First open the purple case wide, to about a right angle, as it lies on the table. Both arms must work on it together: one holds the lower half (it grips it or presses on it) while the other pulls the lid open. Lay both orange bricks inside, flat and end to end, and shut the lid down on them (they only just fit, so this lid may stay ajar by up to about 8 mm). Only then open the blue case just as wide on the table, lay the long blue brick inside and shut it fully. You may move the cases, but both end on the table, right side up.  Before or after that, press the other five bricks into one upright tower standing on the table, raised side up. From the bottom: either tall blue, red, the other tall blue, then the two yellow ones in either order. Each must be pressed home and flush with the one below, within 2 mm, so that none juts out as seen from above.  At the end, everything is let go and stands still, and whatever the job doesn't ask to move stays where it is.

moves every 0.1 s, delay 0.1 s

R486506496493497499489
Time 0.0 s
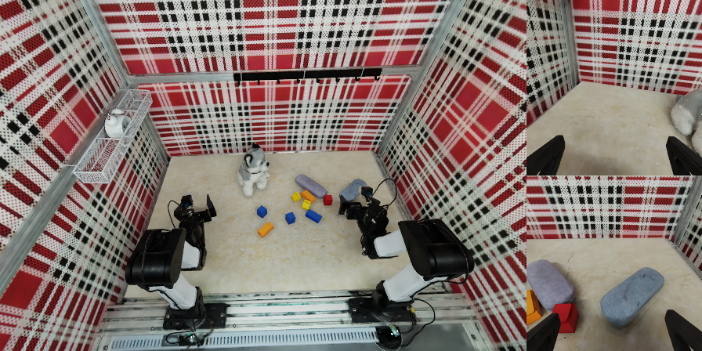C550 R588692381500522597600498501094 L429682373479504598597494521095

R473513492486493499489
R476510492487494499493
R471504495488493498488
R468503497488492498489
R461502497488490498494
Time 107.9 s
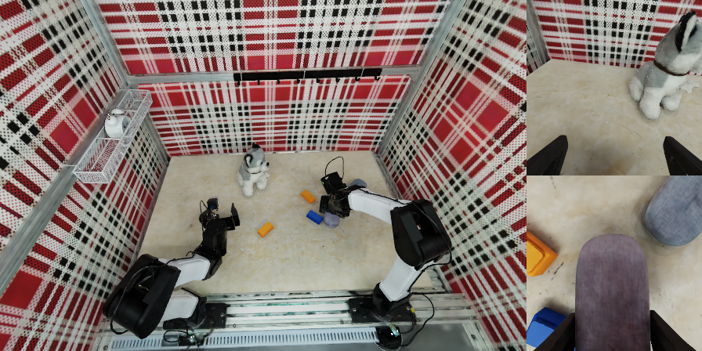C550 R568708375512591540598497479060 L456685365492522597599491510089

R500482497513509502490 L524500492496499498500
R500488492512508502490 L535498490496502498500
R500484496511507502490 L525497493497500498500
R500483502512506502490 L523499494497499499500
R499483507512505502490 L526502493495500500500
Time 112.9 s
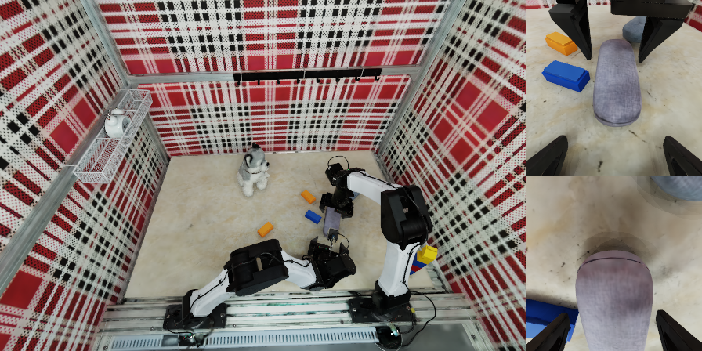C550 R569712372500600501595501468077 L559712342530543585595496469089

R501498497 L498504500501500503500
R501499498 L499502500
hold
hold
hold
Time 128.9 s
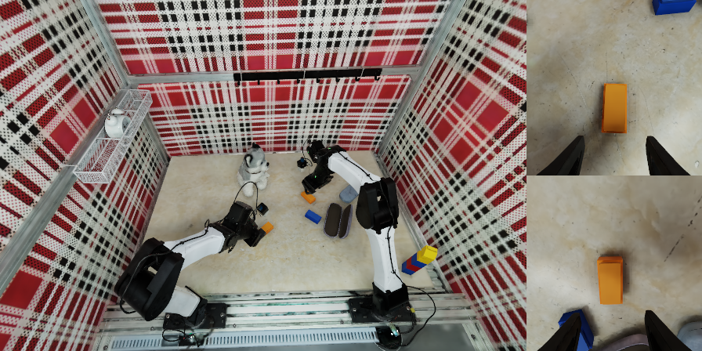C550 R548702396490599513580500560056 L491705350545577544571499429058

hold
L501498503
L502497503
L502498502
hold
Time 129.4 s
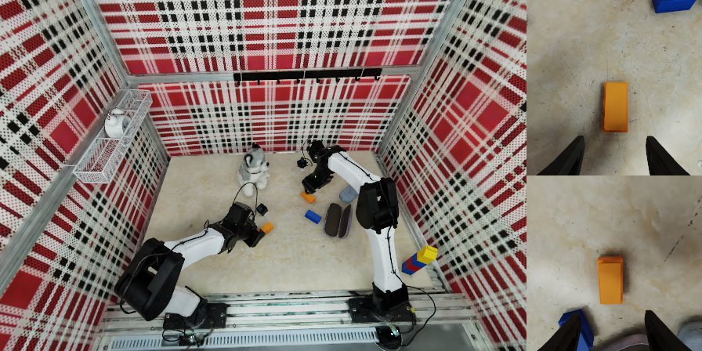C550 R548702396490599513580500560056 L491705350546577545570500429058

hold
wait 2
R498510501500499500500
R496519503501498500500
R495527503
R495529504
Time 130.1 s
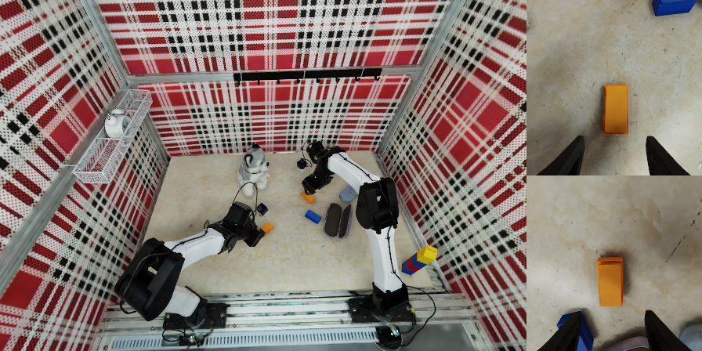C550 R548704396490599513580500560056 L491705351546576546570500429058

R494523506
R494520506
R494517505
R495516503
R495515503
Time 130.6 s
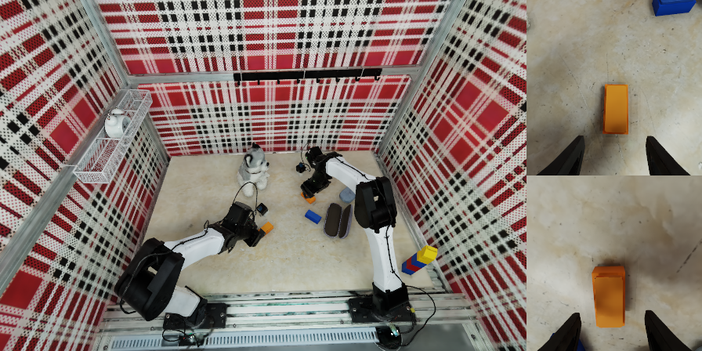C550 R548711397490599513580500560056 L491705351546576546570500429058

R495515502
R495515501499499500500
R496515500
R496514500499499500495
R496511501500499500495
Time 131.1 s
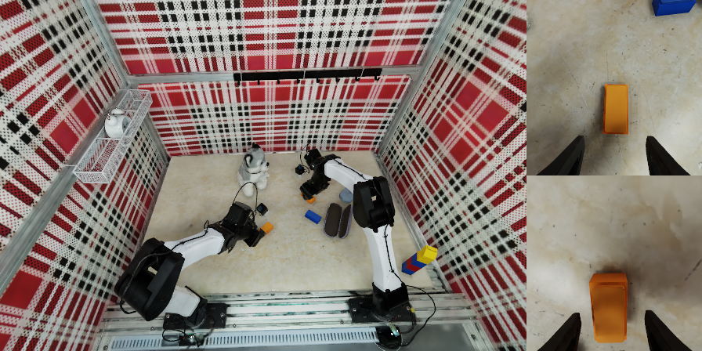C550 R548714398490599512580500560054 L491705351546576546570500429058

R496509501500499500490
R497508500500499500493
R497508499
R497508499
R497507499
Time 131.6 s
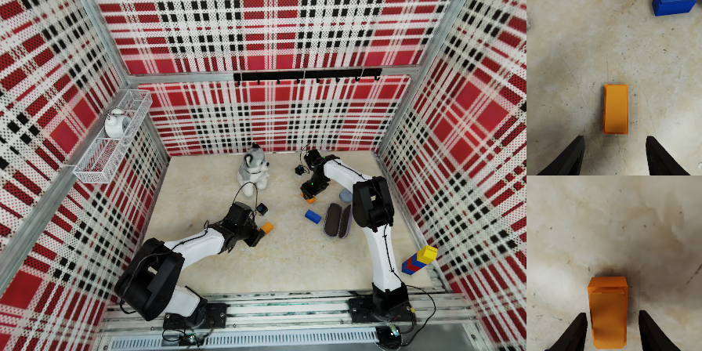C550 R547715398490599513580500560045 L491705351546576546570500429058

R497506499
R498504499500499500495
R499502500500499500495
R500501500500500500490
R501499501500500500490
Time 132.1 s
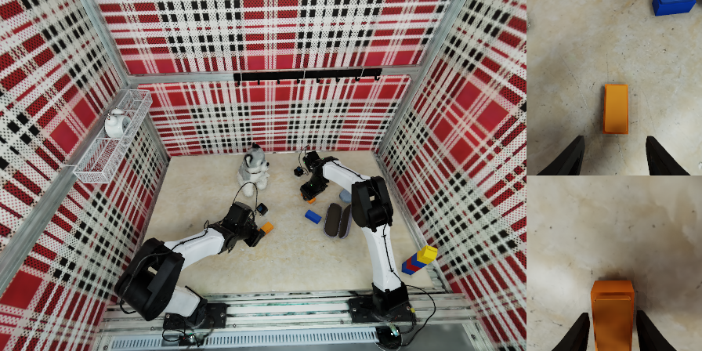C550 R547717397490599513579500561039 L491705351546576546570500429058

R501499501500500500490
R501499501500500500490
R501499501500500500490
R500499501500500500490
R501499501500500500490
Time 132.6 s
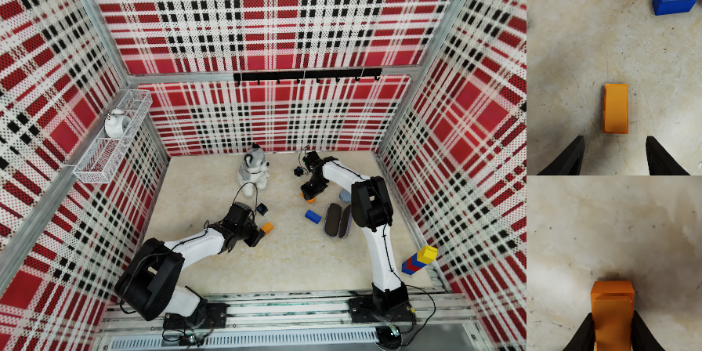C550 R547717398490599513579500561029 L491705351546576545570500429058

R501499501500500500495
R500499501500500500495
R500499500500500500495
R500499500500500500505
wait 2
R502486496499500499500
R504474492497501499500
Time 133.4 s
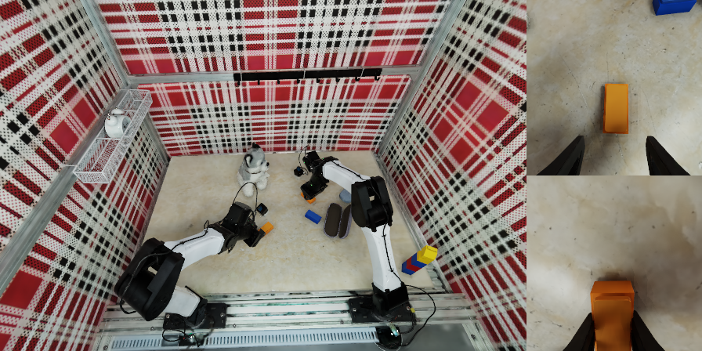C550 R547717397490599512579500561029 L491705351546576545570500429058

R505462494499505500500
R506454497502510501500
R511457493503515501500
R514457489504519501500
R516460487505522501500
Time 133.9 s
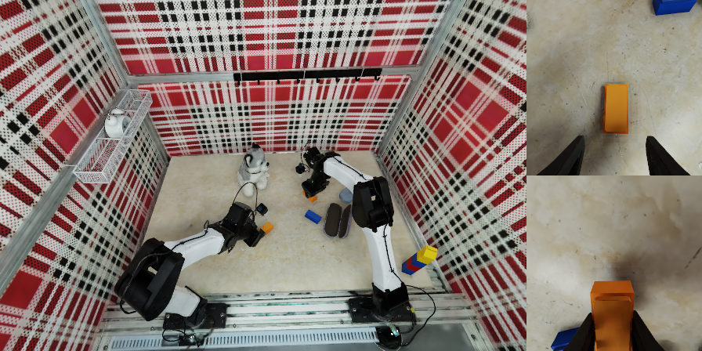C550 R548710396492599510583502555029 L491705351546576545570500429058

R519467484504524501500
R521475483503526501500
R522480483503527501500
R522481484504528501500
R522481486505528501500
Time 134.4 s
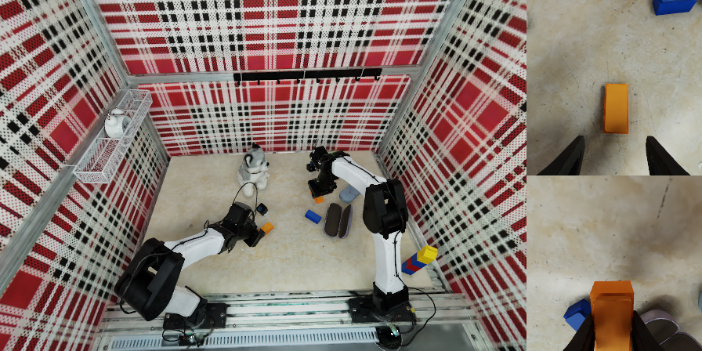C550 R554703388495599511595501531029 L491705351546576545570500429058

R522481487506529501500
R522482487507529501500
R522485486507529500500
R522486486507529500500
R516486492507522500500
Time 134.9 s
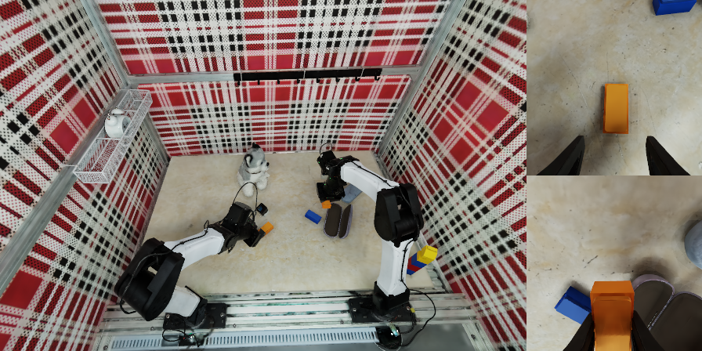C550 R562702381500599511600500500029 L491705351546576545570500429058

R516488493507520501500
R514490494507518501500
R515491492506518500500
R513490495506515500500
R510490497506512500500
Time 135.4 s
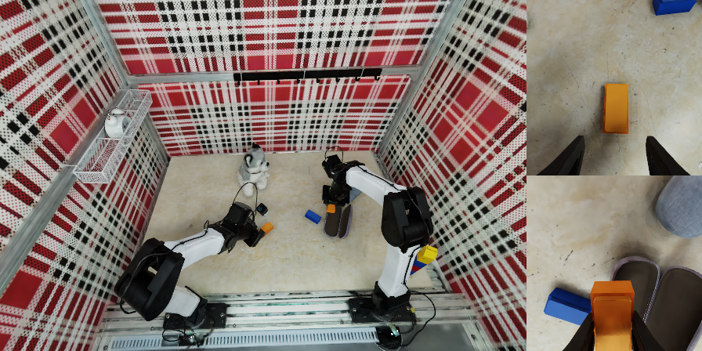C550 R566703377503599512598499479029 L491705351546576545570500429058

R510491496505509500500
R510492495505508499500
R510492494505508499500
R510492494505508499500
R508490497505507499500
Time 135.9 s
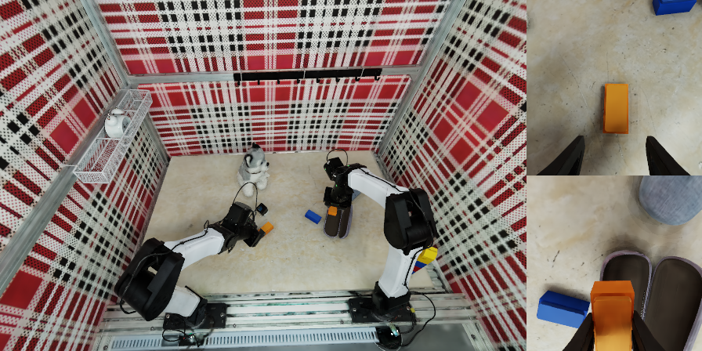C550 R568704374504599511596499471029 L491705351546576545570500429058

R507489500505505499500
R506489501505504499500
R506489501505503500500
R505489501505503500500
R505489501505503499500
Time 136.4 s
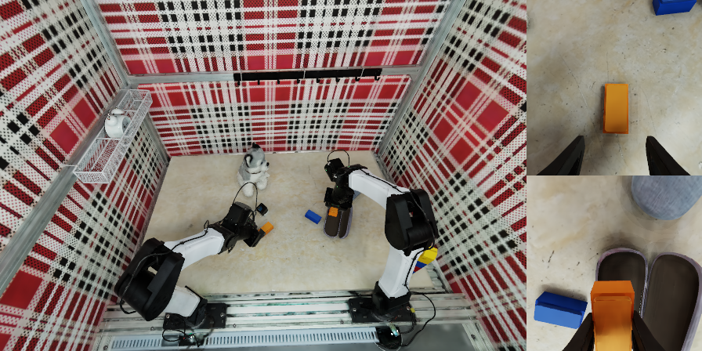C550 R569704374505599511595499468029 L491705351546576545570500429058

R504490500504502499500
R503493500503501499500
R502498500
hold
hold
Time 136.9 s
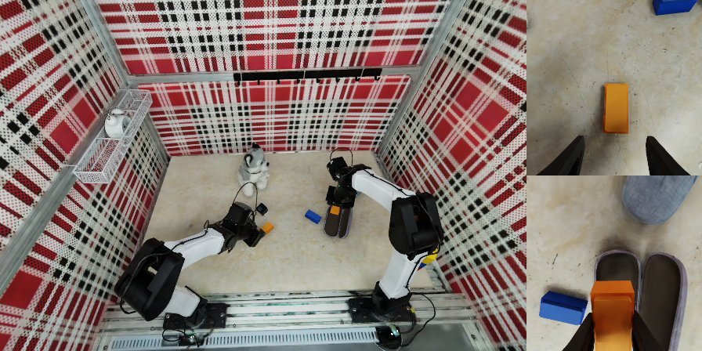C550 R570701374506599516594500466029 L491705351546576545570500429058

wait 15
R499510502500499501500
R498519504
R498526503
R497527503
R497519503
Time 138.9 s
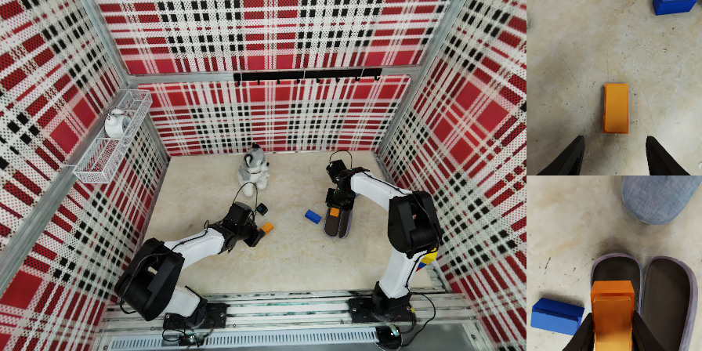C550 R571706374506599515594499465030 L491705351546576545570500429058

R497514504
R497511504
R497512503
R497513501
R497513501
